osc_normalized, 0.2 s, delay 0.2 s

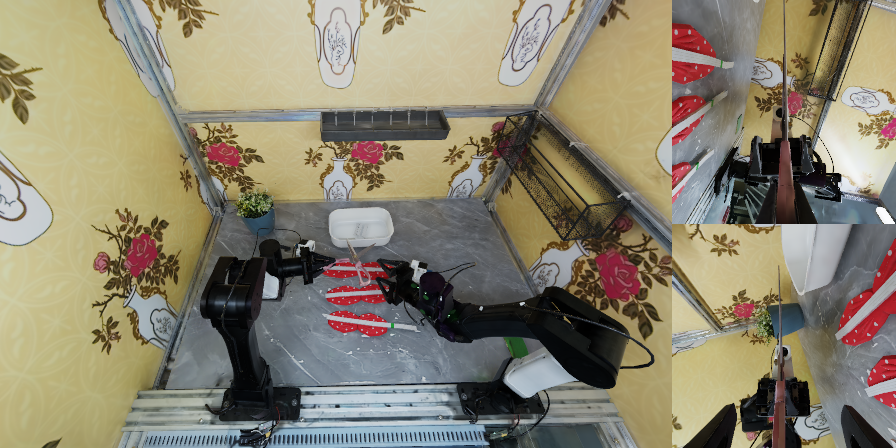R 303 -27 148, 75 63 -21, -28 0 -96, 69. L 343 119 144, 15 -99 -4, 26 0 97, 9. Camera -124 100 851, 66 0 -75, -2 -100 -2

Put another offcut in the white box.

[-0.140, -0.107, -0.115, -0.284, -0.160, 0.262, -0.29, -0.215, -0.050, 0.039, 0.235, -0.101, 0.043, 1.00]
